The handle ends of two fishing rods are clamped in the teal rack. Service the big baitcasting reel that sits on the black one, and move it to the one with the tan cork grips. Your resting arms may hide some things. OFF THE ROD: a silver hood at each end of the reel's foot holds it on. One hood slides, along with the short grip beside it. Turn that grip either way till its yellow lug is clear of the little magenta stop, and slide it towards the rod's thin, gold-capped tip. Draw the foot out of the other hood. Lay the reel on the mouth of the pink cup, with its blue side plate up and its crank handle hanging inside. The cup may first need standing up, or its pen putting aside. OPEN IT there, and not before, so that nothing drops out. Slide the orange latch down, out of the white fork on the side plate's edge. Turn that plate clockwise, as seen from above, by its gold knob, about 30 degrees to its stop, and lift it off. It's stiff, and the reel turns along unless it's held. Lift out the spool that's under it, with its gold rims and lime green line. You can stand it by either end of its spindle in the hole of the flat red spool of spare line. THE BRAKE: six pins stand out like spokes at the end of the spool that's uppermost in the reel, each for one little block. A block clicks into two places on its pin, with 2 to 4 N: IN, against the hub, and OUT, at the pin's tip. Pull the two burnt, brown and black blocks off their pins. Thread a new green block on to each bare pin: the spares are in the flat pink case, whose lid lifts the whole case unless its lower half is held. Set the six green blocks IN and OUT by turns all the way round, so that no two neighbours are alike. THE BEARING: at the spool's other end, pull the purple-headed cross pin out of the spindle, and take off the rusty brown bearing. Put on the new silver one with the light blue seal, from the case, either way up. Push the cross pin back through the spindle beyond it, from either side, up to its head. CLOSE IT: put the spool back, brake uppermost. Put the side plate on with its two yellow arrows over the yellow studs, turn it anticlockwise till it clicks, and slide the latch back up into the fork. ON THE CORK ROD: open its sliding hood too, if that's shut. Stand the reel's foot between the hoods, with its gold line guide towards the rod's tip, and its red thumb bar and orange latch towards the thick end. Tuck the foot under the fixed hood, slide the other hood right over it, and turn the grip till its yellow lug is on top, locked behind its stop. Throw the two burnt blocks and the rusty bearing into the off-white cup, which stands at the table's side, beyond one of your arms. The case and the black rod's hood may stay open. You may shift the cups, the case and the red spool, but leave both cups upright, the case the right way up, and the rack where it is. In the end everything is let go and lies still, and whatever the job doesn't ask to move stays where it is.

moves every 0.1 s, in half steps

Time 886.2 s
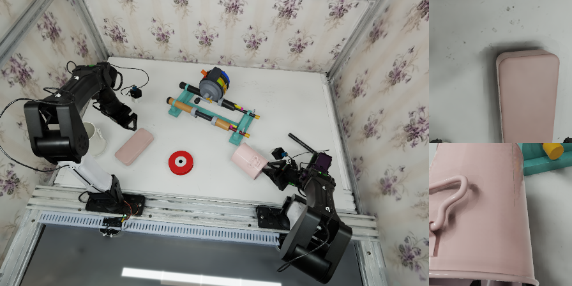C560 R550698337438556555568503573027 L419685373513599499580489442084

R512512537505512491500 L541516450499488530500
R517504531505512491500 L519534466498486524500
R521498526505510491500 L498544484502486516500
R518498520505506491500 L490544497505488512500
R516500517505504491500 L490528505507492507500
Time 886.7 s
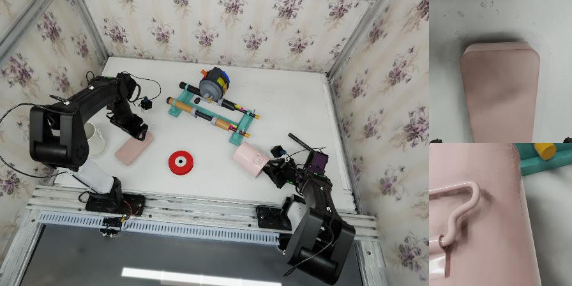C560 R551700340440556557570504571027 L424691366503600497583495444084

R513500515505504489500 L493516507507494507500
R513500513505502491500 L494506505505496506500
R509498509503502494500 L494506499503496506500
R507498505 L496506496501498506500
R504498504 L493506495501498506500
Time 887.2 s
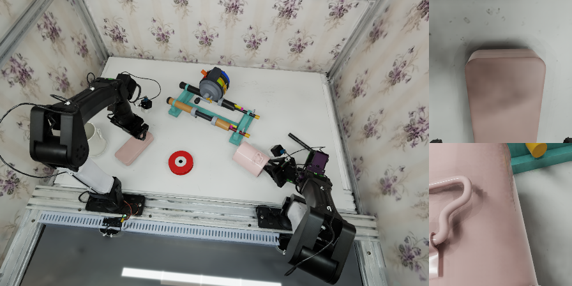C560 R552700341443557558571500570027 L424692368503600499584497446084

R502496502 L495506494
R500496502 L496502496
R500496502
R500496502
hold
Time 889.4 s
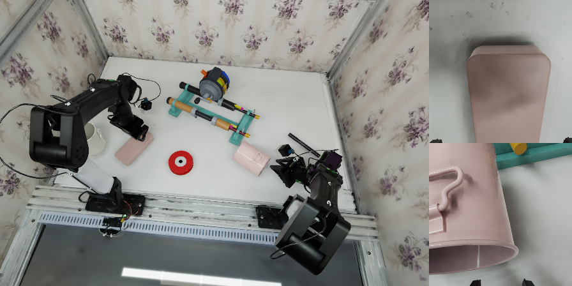C560 R559696340445559558571497570027 L423692367501600499584499446084

R496496504501480508505
R499496508503482506505
R501492510505482506506
R501492510505482506500
R498492504503488506500
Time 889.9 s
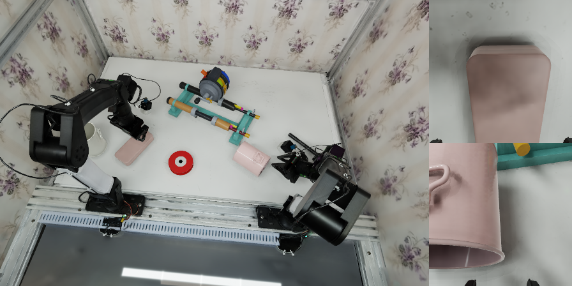C560 R561696343438560551563498578034 L423692367501600499584499446084

R491494495503492508500
R489496491501496508500
R489496489499498510500
R489496491499498510500
R489496491499500510500
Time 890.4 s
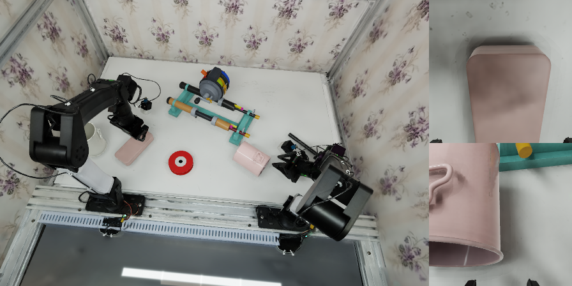C560 R561696343437559551561497579034 L423692367501600499584499446084

R489498493499500508500
R493498495
R496500496
R496502496
R498504498
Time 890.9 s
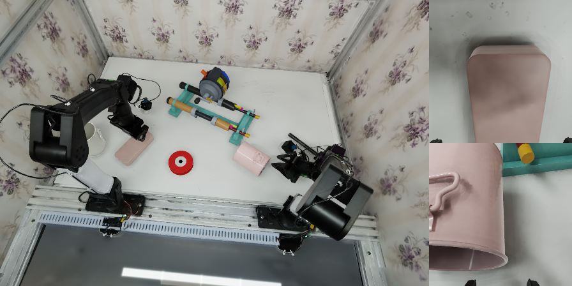C560 R560695342435557551561499579034 L423692367501600499584499446084

R498504496
R498504498
R498504498
hold
hold
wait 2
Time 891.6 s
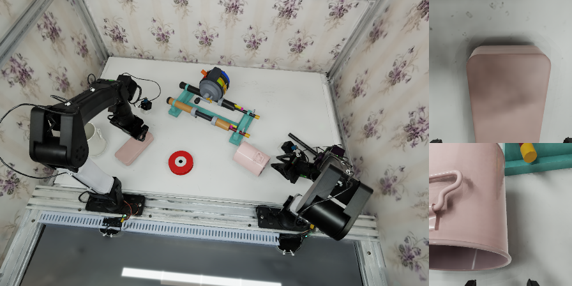C560 R559695342435557550561500579034 L423692367501600499584499446084

R497502506500498498500
R489506513
R485508515
R485512515500498498500
R492510519
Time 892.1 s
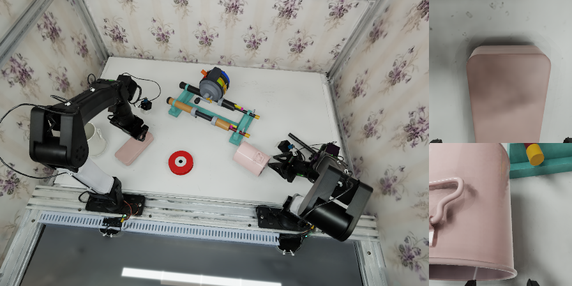C560 R556696343434557549560501580034 L423692367501600499584499446084

R492510521
R492512519
R492514519
R494516519
R494516521504502496500
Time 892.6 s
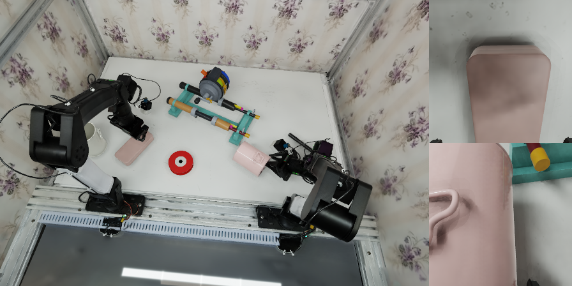C560 R553698345433556548559502581034 L423692367501600499584499446084

R500512518503502494500
R506508516503502494500
R509504513503502492500
R507504507501502492500
R507504505501500492500
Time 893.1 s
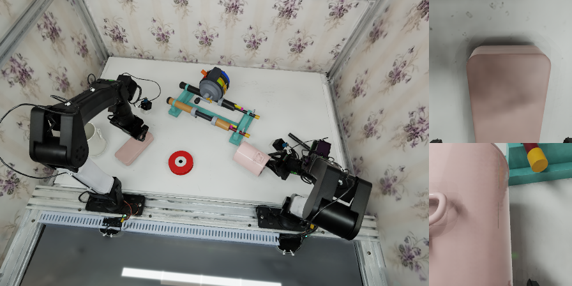C560 R553699346433556549560502580034 L423692367501600499584499446084

R505504506501500494500
R505504506501500494500
R502502504
hold
hold
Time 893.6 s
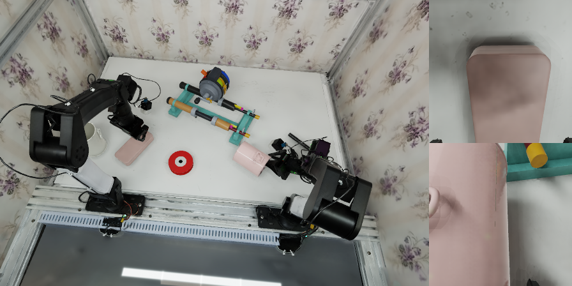C560 R553700347435558549560500580034 L423692367501600499584499446084

hold
hold
R500498500500500500491
R500498500500500500491
R500498500500500500482
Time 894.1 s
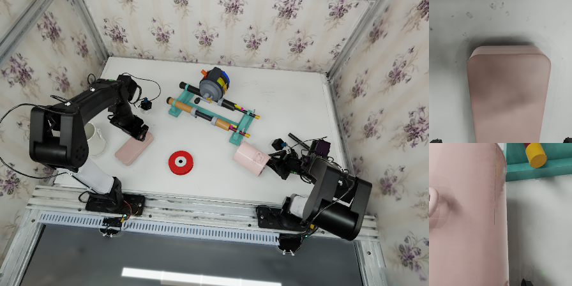C560 R553700347435558549560500580023 L423692367501600499584499446084

R500498502500500500484
R500498502500500500487
R500500502500500500491
R500500502500500500494
R500500502500500500495
R500500500500500500495
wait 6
R504478500
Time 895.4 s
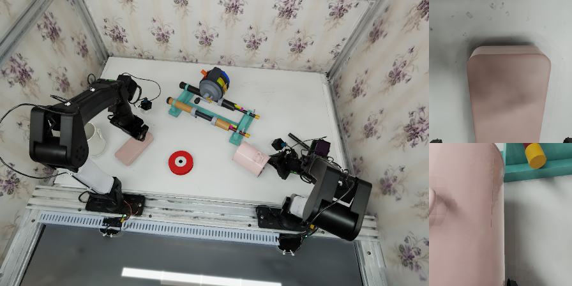C560 R553700347435558549560500580006 L423692367501600499584499446084

R506456497
R506436495
R503426490498502504495
R490432477481506512495
R477434468468510519495
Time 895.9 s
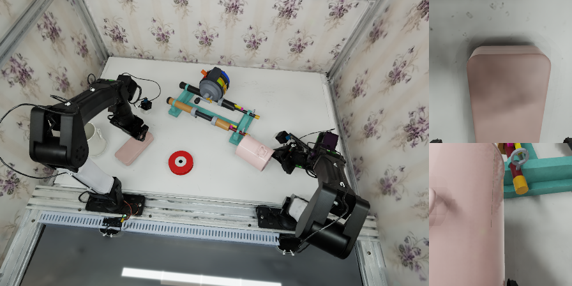C560 R555687348437558551561498579006 L423692367501600499584499446084

R464440459448518527495
R453444454435524532495
R449450453427530535495
R451454454421534534495
R456458458421538532495
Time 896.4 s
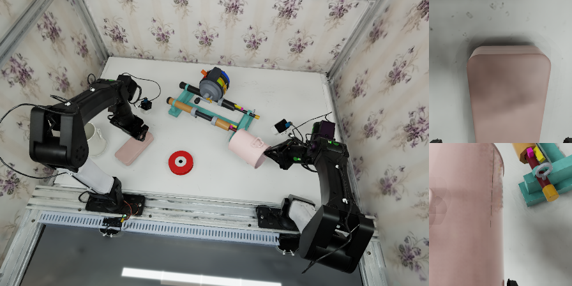C560 R546676342433564537568533566006 L423692367501600499584499446084

R458460464420540528495
R461464468420542524495
R461466472422544522495
R463470475421546518495
R464474477423546513495
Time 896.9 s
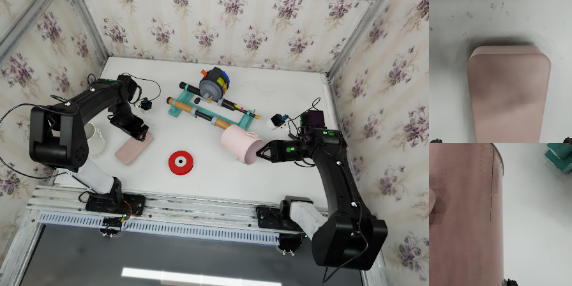C560 R538670336431569520572564527006 L423692367501600499584499446084

R464476481423548509495
R464476485424548507495
R464478485426550503495
R465478487428550501495
R465482487429552497495
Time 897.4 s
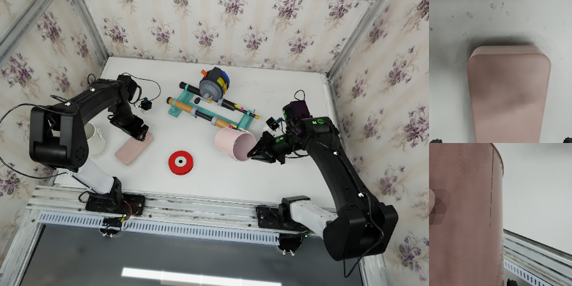C560 R529666333433574504572566478006 L423692367501600499584499446084

R467484489431552493495
R467488491433554488495
R467492495434554486495
R466500499436556484495
R466506503438556480495
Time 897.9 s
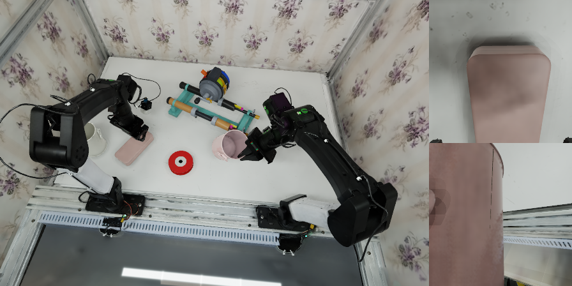C560 R521665331439578490564542435006 L423692367501600499584499446084

R467512507440556478495
R467514511441556475495
R471526511448552477495
R475536510456548478495
R485544509472534485495
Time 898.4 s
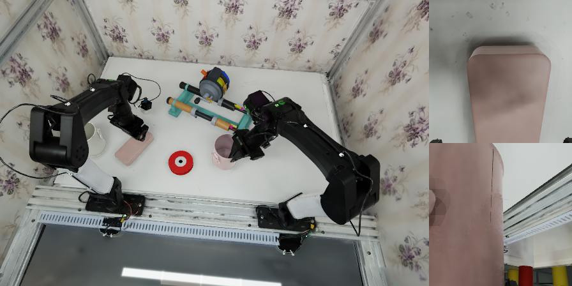C560 R515670331446581479544506411006 L423692367501600499584499446084

R493550511487522491495
R499540508496512496495
R501526508498506498495
R499510510
R501508506
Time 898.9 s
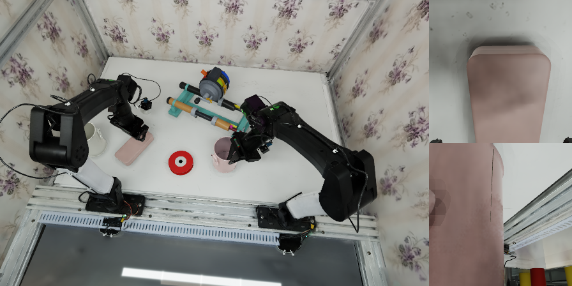C560 R514675332446582479538501408006 L423692367501600499584499446084

R500506504
R502506504
R502506502
R502506502
R502504500
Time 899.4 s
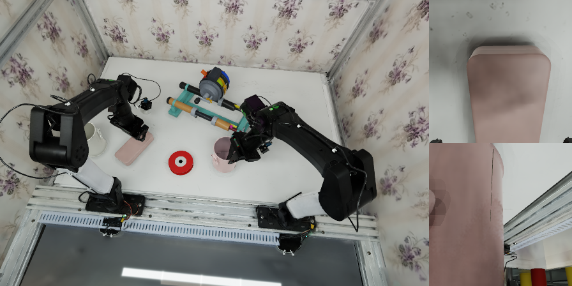C560 R514675332446582479538501408006 L423692367501600499584499446084

hold
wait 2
R500512500500500496496 L504520498
R500524500497500492495 L508538495
R500528500497500492495 L509552493
R498526500497500494496 L507560491
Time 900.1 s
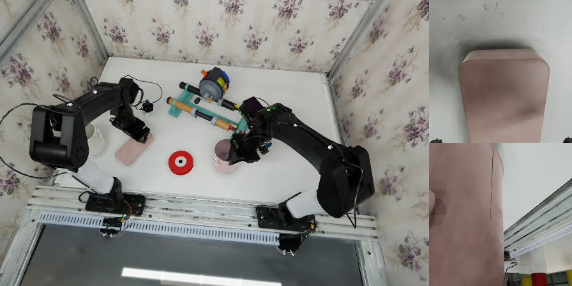C560 R515679332449583478538498407006 L424695367501600500583499445084

R498518498 L504558498
R496516500 L502558500
R496510498 L502546500
R496504498 L502534498
R496500498 L502522498
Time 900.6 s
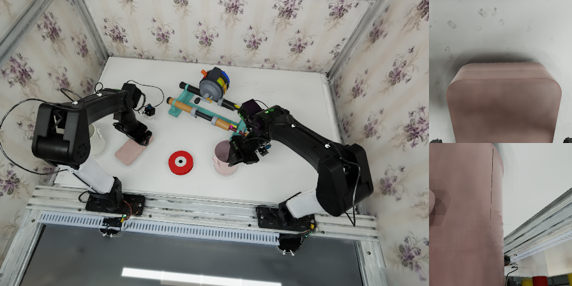C560 R515681332450584478537498407006 L425701367501600501584500445084

R496500498 L499522492
R498500496 L499522490494498501500
R498500496 L499522488494498501500
L499518490494498501500
L499510494
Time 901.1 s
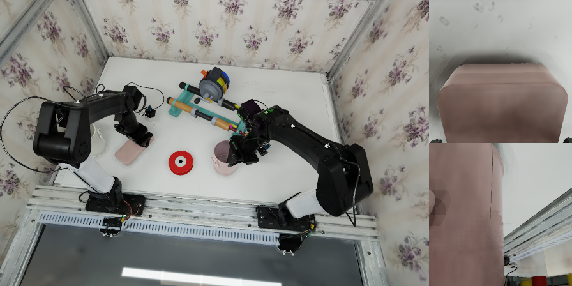C560 R514681332450584478538498407006 L425703367501600499584499446084

hold
hold
hold
hold
R500502500 L500500498500502500480
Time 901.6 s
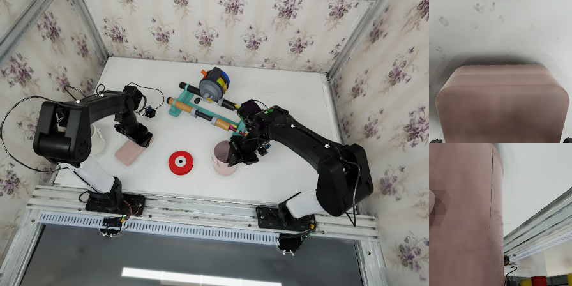C560 R514681332450584478538498407006 L425704367501600499584499446079

R500506500 L500500498500500500480
R500508500 L500500498500500500489
R500508500 L500500498500500500495
R498506502 L500500500500500500495
R498502502 L500500500500500500495
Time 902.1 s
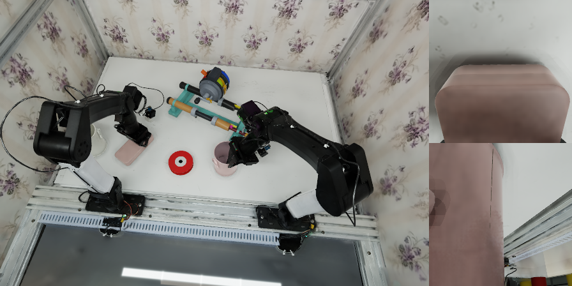C560 R514682332450584478538498407006 L425704366501600499584499446069

R498502502502500500518 L500500500500502500505
R498500502500500500518
R500500502500500500514
hold
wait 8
R504482502 L500474498
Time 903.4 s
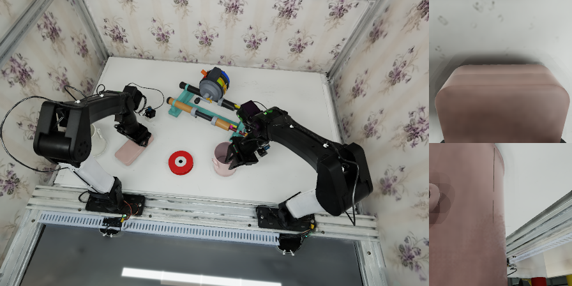C560 R514683332450584478538498408022 L425704366501600499584499446069

R509466505 L500448500
R511450505 L517428510500484500500
R514446503 L533410525502468500500
R516432498502498498500 L562414542504438500500
R520418496504496496500 L577428545500412498500
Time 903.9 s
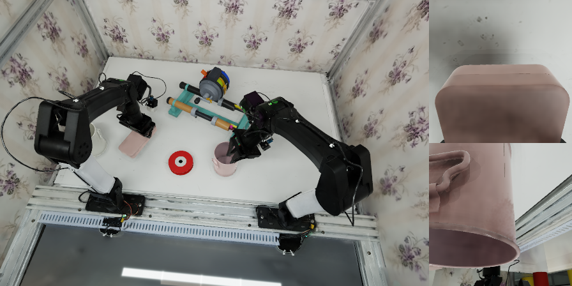C560 R515673335449584479537500407022 L432692372501600502590500456069

R486428497527482483508 L585444544494398499500
R455450496549470469508 L580454543492390499500
R429478493566464458512 L563460532494402499500
R425494509576468455509 L546464524496416498500
R423506533584474456512 L521474508496442500500
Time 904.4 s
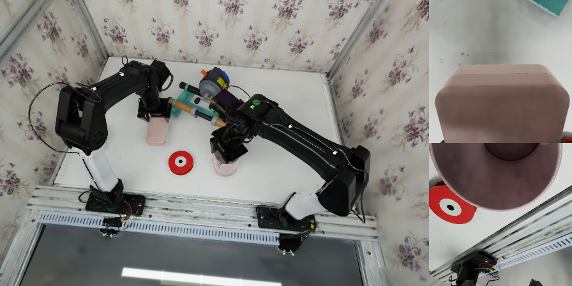C560 R502665330469595497562518424039 L447686380501600501600499504069

R420512550590476457508 L506482501496462500500
R415512554595474461512 L500486498496476500500
R411508557597472463509 L500488500498484500500
R409506557599470464512 L500486502498488500500
R407504555599468466508 L500486504500492500500
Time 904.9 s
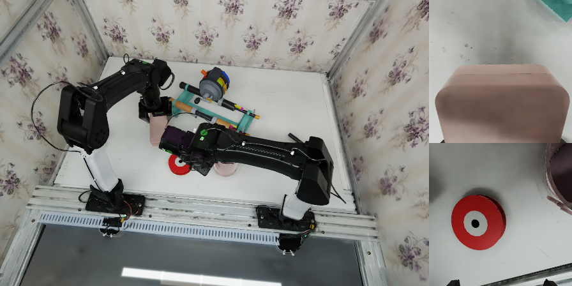C560 R485672332491591540585528456058 L447685380501600500599499516069

R405504553599466466512 L500488504
R400502552601464466508 L500494500
R396504548601462466512
R394506542601460466508
R397508538597462469511
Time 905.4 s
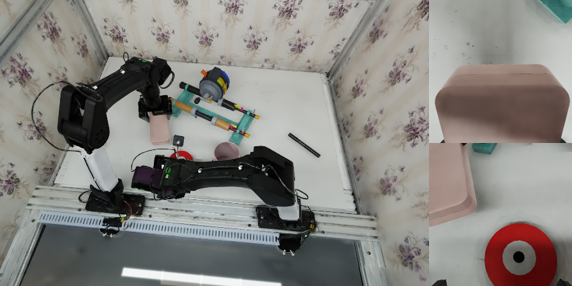C560 R466682337492560579598518497076 L447684380501600499598500518069

R403514531593464469507
R421502540576474479506
R438490548559484488500
R455472557540494500500
R467468559527500507500
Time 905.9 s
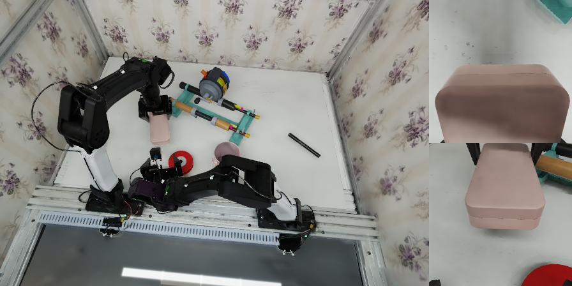C560 R453689344482532593598499519083 L447684380501600499598500518069

R484472546519504506500
R495480527513504505500
R497486508511504505500
R500490504509504505500
R502492504507504505500
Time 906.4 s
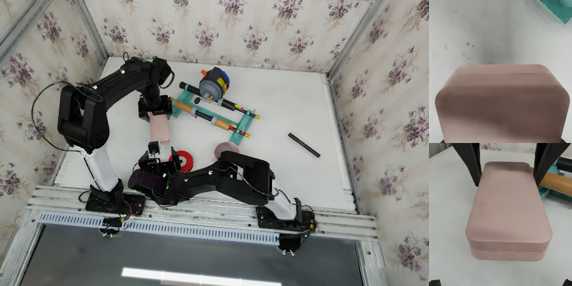C560 R452686348482528594598500519083 L447684380501600499598500518069

R502494504506504503500
R504498504504504502500
hold
hold
hold
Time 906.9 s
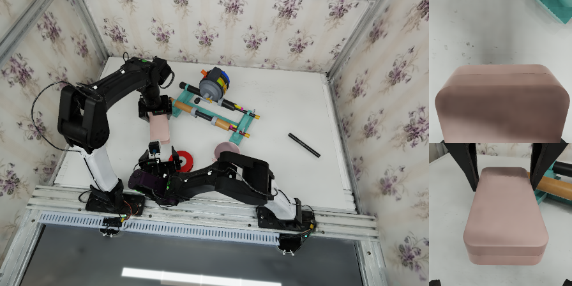C560 R452686349483526595599500517083 L447684380501600499598500518069

hold
hold
R497506514
R495510531
R492516543
R491516553
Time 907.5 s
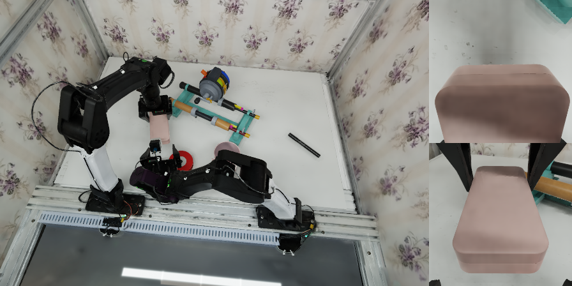C560 R453688353486525596599499515083 L447684380501600499598500518069

R487512551496496504500
R480508546494494505500
R477500530495492507500 L500500496
R480498522496494504500 L497502488
R481494512497494506500 L499502490
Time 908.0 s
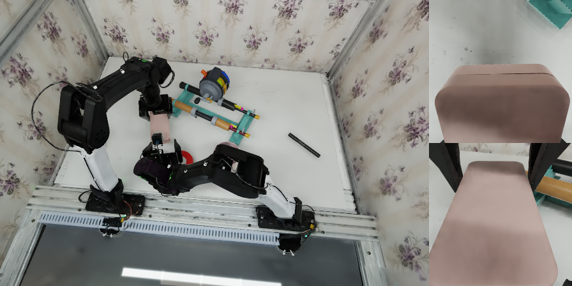C560 R453691359486526596599498515083 L447684381501600501599499517069

R482492504499494506500 L497502492
R482492504499494506500 L498502496
R484492504498494504500
R486494503498496504500
R490494503
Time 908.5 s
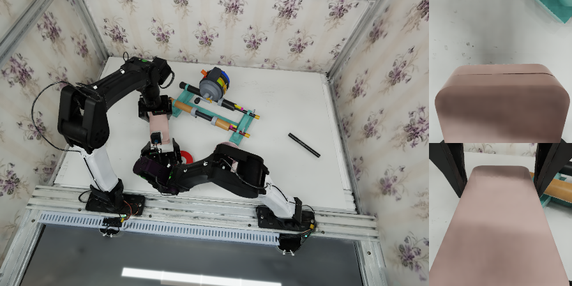C560 R451690360484526595599500517083 L447684380501600499599500517069

R494496501
hold
hold
hold
R502500500500500500479
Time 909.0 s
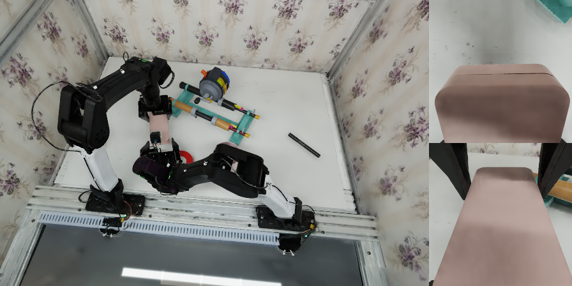C560 R451690360483526595598501518079 L447684380501600499599500517069

R502500500500500500479
R502500500500500500489
R502500500500500500493
R502500500500500500493
R502500500500500500493
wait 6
L496494500502498480500
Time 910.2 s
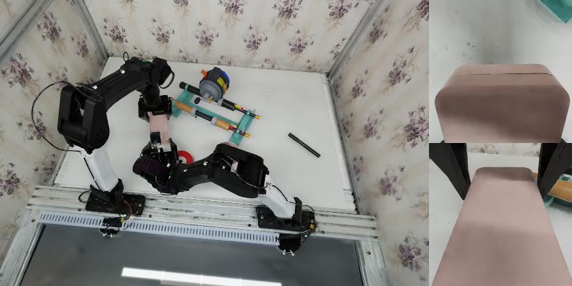C560 R451690360482527595598501518070 L447684380501600499598499517069

L494490501506498459500
L492480501510500441500
R500488504502504504490 L494466505518502432500
R505486506504508504490 L501464506519504430500
R507486505504508504504 L501464506521506428500
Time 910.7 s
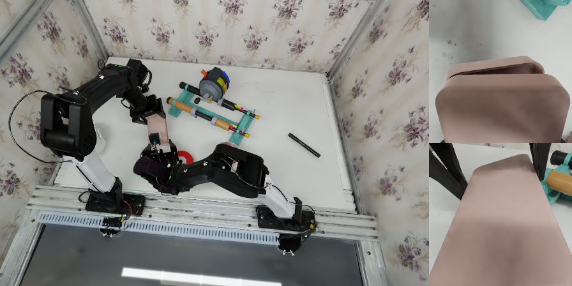C560 R450692359480529594598499522070 L444684379535593503591465521069

R507486505505508506500 L498466504521506428500
R507486507505510506490 L496468504523506427500
R507486507505510506490 L496468504523506427500
R507488507505508506490 L494468503525508429500
R509490505504506504490 L494472501525508429500
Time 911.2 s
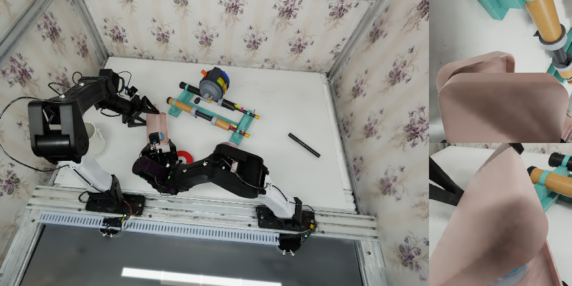C560 R450690359481528594598500520070 L442681379573567512564426521069

R509494505502506502504 L492478499525508429500
R507498505 L490486497524508433500
R504500504500502500490 L489488495526506437500
R504500504 L493490495524506460500
R502500504500500498504 L496492496522506480500
